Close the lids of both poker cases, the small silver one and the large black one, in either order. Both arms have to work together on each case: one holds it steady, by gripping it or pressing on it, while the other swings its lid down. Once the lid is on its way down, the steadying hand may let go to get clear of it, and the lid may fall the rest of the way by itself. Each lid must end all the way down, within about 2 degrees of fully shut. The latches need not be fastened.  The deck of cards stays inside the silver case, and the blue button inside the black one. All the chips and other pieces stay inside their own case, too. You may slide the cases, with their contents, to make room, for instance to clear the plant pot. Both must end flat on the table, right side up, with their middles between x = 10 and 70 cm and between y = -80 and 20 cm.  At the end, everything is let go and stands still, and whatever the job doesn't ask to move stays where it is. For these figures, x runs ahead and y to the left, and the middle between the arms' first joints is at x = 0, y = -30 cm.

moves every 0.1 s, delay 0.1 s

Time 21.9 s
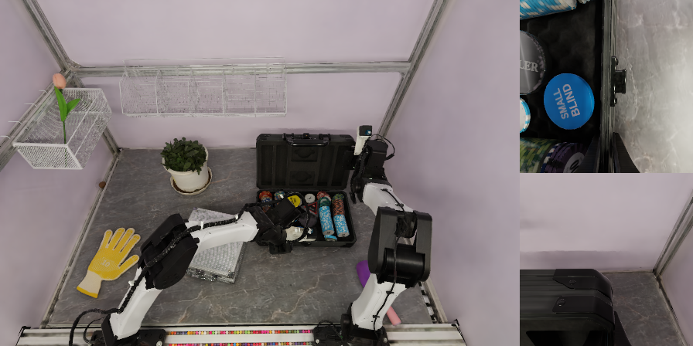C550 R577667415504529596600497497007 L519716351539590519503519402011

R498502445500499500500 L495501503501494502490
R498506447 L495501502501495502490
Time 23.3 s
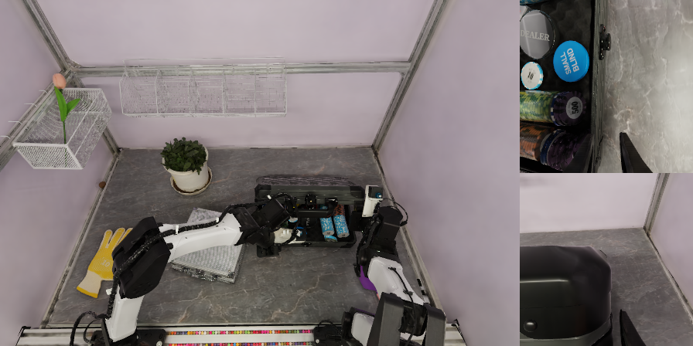C550 R576686369505537593600499495023 L506704343536590522504522403032

R494535461487497499500 L463484474498505499523
R494536462487496499500 L470488481498505499515
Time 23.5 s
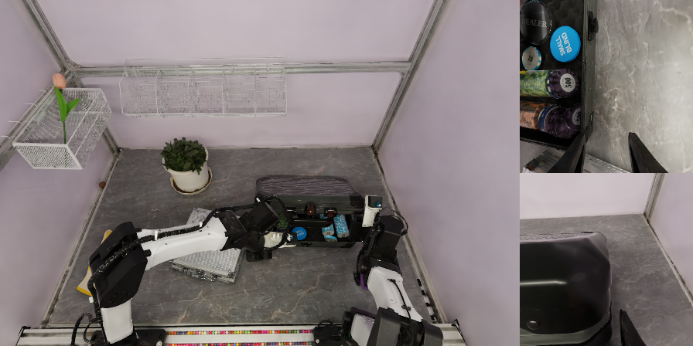C550 R576692362506544589600499494023 L499701338536591522504522402047

R495530467488496499500 L479492487499505499512
R495523471489496499500 L483494490499505499505
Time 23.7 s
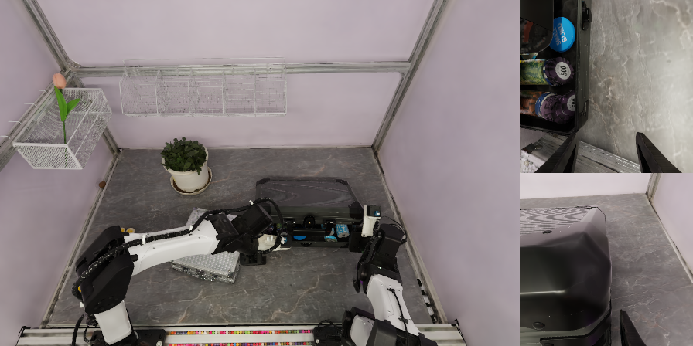C550 R576700355505553585600499494023 L497700337536591522504522402057

R494501472493495499520 L489495492499505499500
R495483471497495498520 L492495495499505499500
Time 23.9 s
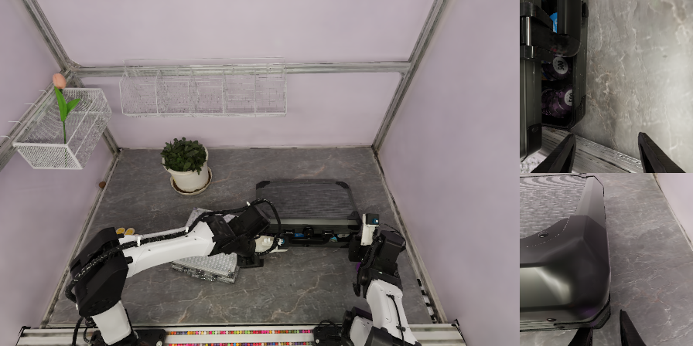C550 R576704350505561579600500494032 L495700336536591522504522402059

R495464478500495498529 L493495496499505499500
R493460482497494499519 L494495496499505499500
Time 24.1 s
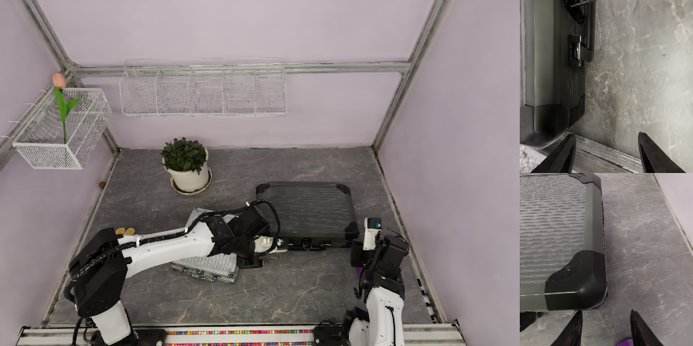C550 R577696347508556583600496493051 L495700336536591522504522402059

R490476485492494502518 L493495496499505499500
R489491485489495504509 L493494496499505499500
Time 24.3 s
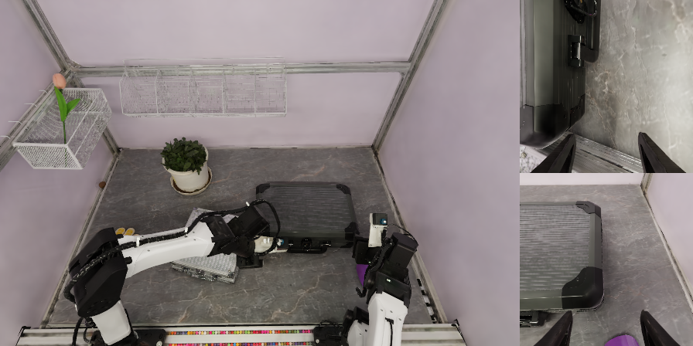C550 R577688346507556582600495495065 L495700336536591521504521402059

R490502488491496504505 L494495496499505499500
R492504492494497503500 L496497497499504499500
